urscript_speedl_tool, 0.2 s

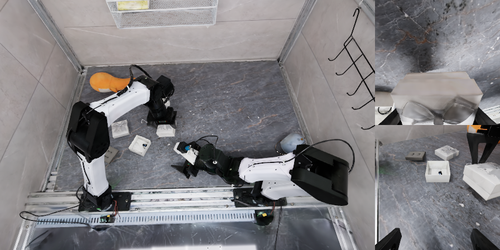R -50 741 267, -82 44 36, 40 0 91, 83. L -110 746 409, 18 97 -14, 98 -19 -7, 73. Camera 829, -2 87 49, 100 2 0

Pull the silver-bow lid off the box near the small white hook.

speedl(in_tool([0.008, 0.011, -0.008, -0.02, 0.03, -0.01]), a=5) # right
rq_move(24) # right
speedl(in_tool([-0.045, 0.023, -0.002, -0.47, -0.22, 0.75]), a=5) # left
rq_move(65) # left
